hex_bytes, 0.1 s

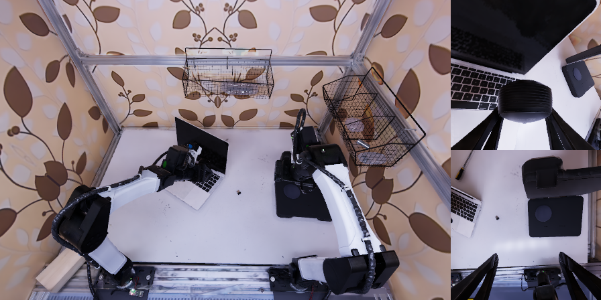R 218 641 397, -3 94 33, 99 8 -14, 90. L -96 758 502, 58 67 47, 81 -42 -41, 57. Camera 888, -1 77 63, 100 1 0

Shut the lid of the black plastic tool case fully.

80080080480A7F380006E8367248178CB722733D2C
